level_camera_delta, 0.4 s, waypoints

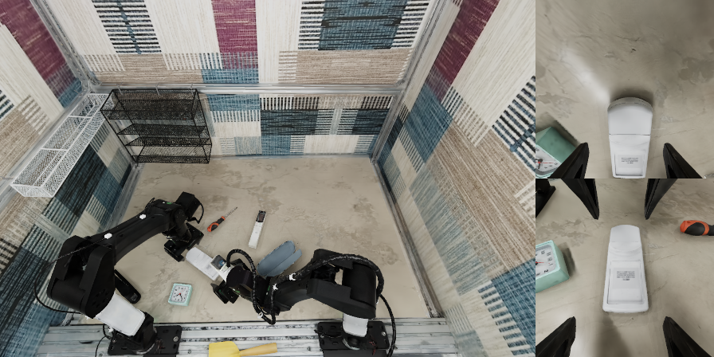R -158 840 282, -70 55 46, 56 1 83, 77. L -280 825 363, 0 100 -1, 56 1 83, 67. Camera 890, -1 77 64, 100 1 0

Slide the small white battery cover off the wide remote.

R490518511500500499501 L500501500500500500499
